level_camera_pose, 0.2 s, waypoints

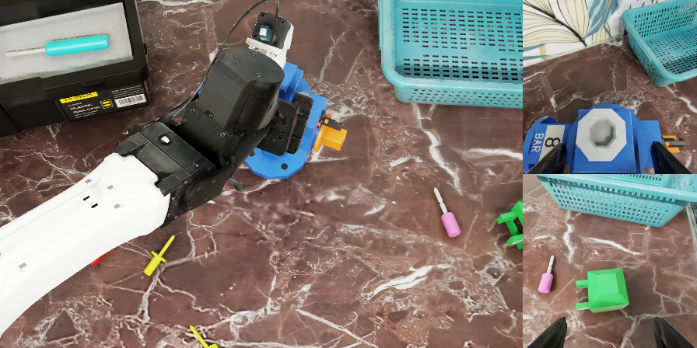R 372 746 243, -11 59 80, 99 -3 16, 75. L 4 665 407, 33 58 74, 92 0 -40, 74. Camera 857, -1 91 41, 100 1 0
R593686311489559580599497516075 L501666352533558574592500460074

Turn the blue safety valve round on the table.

R593687311489559580599497516076 L502666354534557575591500459076
